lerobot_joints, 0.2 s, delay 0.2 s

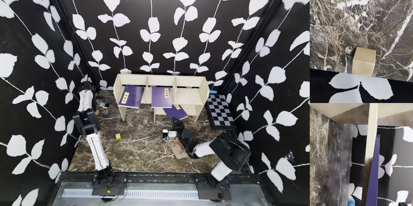R joints 41 96 21 64 19 -87, 339 -89 119, 92 35 -18, 17 7 98, 73. L joints 20 137 130 -69 -11 111, 471 519 96, 14 26 -96, -99 -2 -15, 76. Camera -113 52 893, 63 -1 -78, 1 -100 2
{"right_j1.pos": 41.0, "right_j2.pos": 96.1, "right_j3.pos": 21.2, "right_j4.pos": 64.1, "right_j5.pos": 18.6, "right_j6.pos": -87.3, "right_grip.pos": 78, "left_j1.pos": 19.9, "left_j2.pos": 137.1, "left_j3.pos": 130.1, "left_j4.pos": -69.5, "left_j5.pos": -11.3, "left_j6.pos": 110.5, "left_grip.pos": 82}

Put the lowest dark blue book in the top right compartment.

{"right_j1.pos": 39.3, "right_j2.pos": 99.3, "right_j3.pos": 24.2, "right_j4.pos": 67.6, "right_j5.pos": 14.8, "right_j6.pos": -88.7, "right_grip.pos": 75, "left_j1.pos": 19.9, "left_j2.pos": 137.1, "left_j3.pos": 130.1, "left_j4.pos": -69.5, "left_j5.pos": -11.3, "left_j6.pos": 110.5, "left_grip.pos": 83}
